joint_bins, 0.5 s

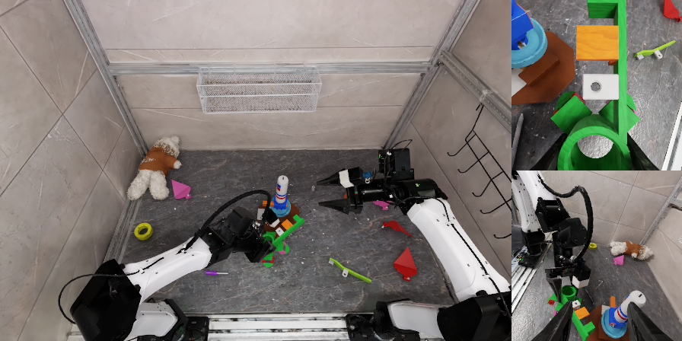R joints 8 75 73 -46 -71 -61, 260 -114 344, 9 97 -23, 97 -3 25, 53. L joints -43 76 42 -14 17 3, 220 28 125, 26 -66 -71, -83 -53 18, 50. Camera -122 67 897, 64 -1 -77, -1 -100 0

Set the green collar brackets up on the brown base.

127 129 129 127 129 127 141 157 126 122 193 178 88 71
